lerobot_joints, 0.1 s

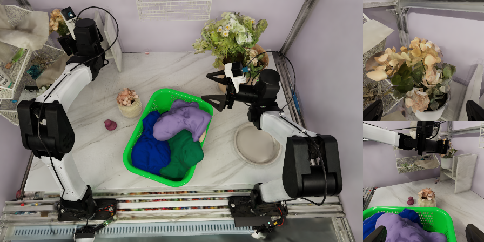R joints 1 85 44 41 -74 3, 341 -126 269, 25 97 -1, 97 -25 -6, 91. L joints -8 113 95 6 -45 -7, 573 345 301, 78 60 -18, 61 -79 -2, 91. Camera -99 -29 859, 47 -1 -88, -2 -100 0
{"right_j1.pos": 1.3, "right_j2.pos": 85.4, "right_j3.pos": 44.3, "right_j4.pos": 41.3, "right_j5.pos": -73.9, "right_j6.pos": 3.2, "right_grip.pos": 100, "left_j1.pos": -8.1, "left_j2.pos": 112.7, "left_j3.pos": 94.6, "left_j4.pos": 6.1, "left_j5.pos": -44.6, "left_j6.pos": -7.5, "left_grip.pos": 100}

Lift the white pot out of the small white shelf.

{"right_j1.pos": 2.7, "right_j2.pos": 88.2, "right_j3.pos": 45.2, "right_j4.pos": 51.6, "right_j5.pos": -72.9, "right_j6.pos": 8.9, "right_grip.pos": 100, "left_j1.pos": -8.1, "left_j2.pos": 112.7, "left_j3.pos": 94.6, "left_j4.pos": 6.1, "left_j5.pos": -44.6, "left_j6.pos": -7.5, "left_grip.pos": 100}
